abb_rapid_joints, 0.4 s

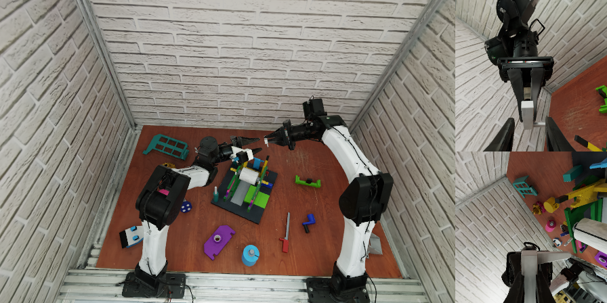R joints 11 120 118 -56 -56 67, 457 -72 261, 13 87 -48, -57 -33 -75, 14. L joints -24 116 68 62 50 41, 421 -27 266, 25 -96 15, -57 -27 -77, 33. Camera -111 93 905, 61 -2 -79, 2 -100 4
T_ROB_R: MoveAbsJ [11.4,120.2,118.2,-55.6,-55.8,67.2], vmax, fine, tool0;
T_ROB_R: g_MoveTo 13.9;
T_ROB_L: MoveAbsJ [-24.1,116.1,67.6,62.4,50.4,41.1], vmax, fine, tool0;
T_ROB_L: g_MoveTo 33.3;

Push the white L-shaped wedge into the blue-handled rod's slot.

T_ROB_R: g_MoveTo 0.0;
T_ROB_L: MoveAbsJ [-25.7,118.3,71.4,61.5,47.7,40.7], vmax, fine, tool0;
T_ROB_L: g_MoveTo 32.9;
